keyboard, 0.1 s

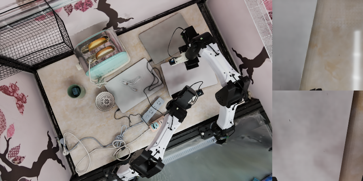R 284 889 237, 2 100 -8, -31 8 95, 92. L 272 883 20, 47 86 21, 45 -2 -89, 0. Camera 959, 0 100 7, 100 0 0

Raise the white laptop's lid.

R> x1
